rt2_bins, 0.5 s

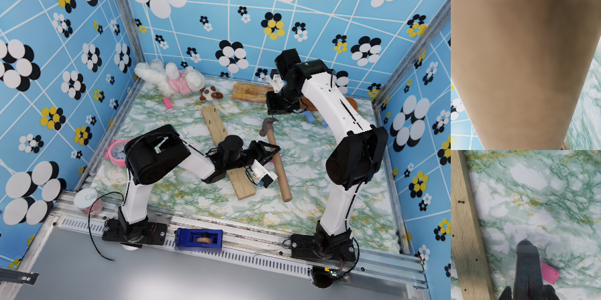R 393 -123 210, 28 19 -94, 26 -96 -11, 24. L 276 -136 139, 39 -91 -14, -3 14 -99, 35. Camera -193 13 851, 54 2 -84, 8 -100 2

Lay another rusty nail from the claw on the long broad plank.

0 129 128 125 129 128 128 255 128 128 128 128 128 128 220
